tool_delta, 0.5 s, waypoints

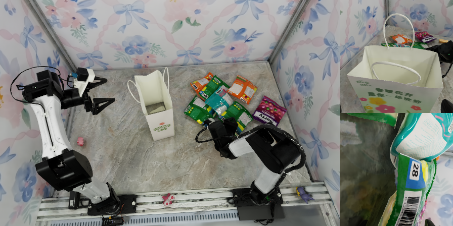R 278 937 457, 42 44 79, 17 -90 41, 52. L -237 605 431, 87 26 42, 44 -1 -90, 92. Camera 970, -2 87 49, 100 2 0

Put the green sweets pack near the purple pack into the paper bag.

R509505504501505501487 L500500500500499499501
